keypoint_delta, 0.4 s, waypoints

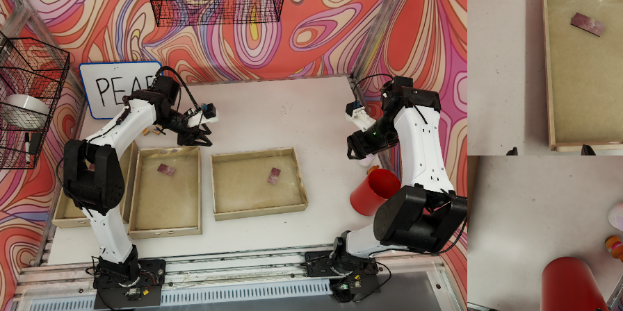R 341 674 413, -7 99 14, 93 1 38, 58. L -97 720 497, 70 71 3, 6 -2 -100, 39. Camera 870, -2 86 51, 100 2 0

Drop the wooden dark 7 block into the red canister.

R500499502497500501506499503 L500500500500500495500500504
